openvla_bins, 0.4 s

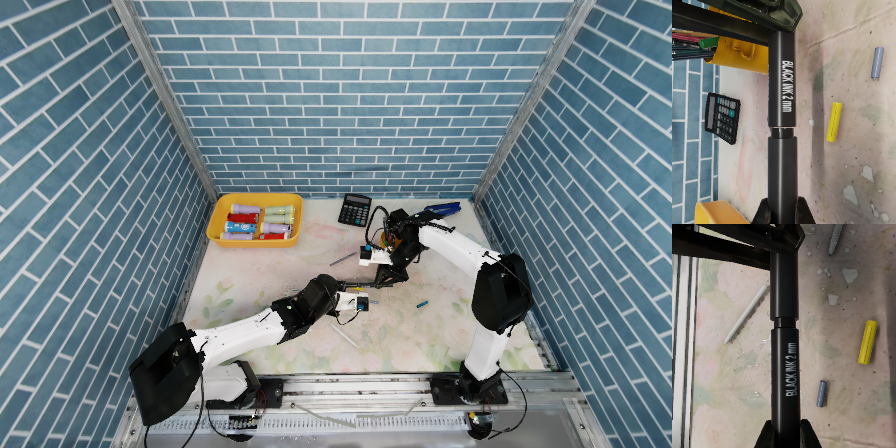R 128 178 826, -51 75 42, -2 -50 86, 14. L 19 185 821, 48 -17 86, 0 98 19, 15. Camera 883, 0 -64 -77

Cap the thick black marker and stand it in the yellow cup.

118 125 122 127 120 130 0 130 128 123 129 125 131 0
